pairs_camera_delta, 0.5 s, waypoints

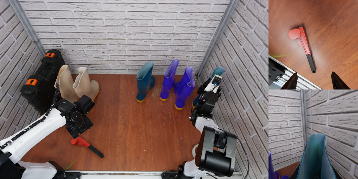R 420 -41 807, 51 -74 44, 86 41 -31, 39. L -262 211 773, -6 55 83, 72 -55 42, 59. Camera 892, 1 -62 -78

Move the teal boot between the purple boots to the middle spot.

R: position x=+0 y=+2 z=+3 rotation rx=-0.9 ry=-0.5 rz=+0.0 grip=-39 | L: position x=+15 y=+67 z=+27 rotation rx=-4.7 ry=-4.8 rz=-10.9 grip=-1
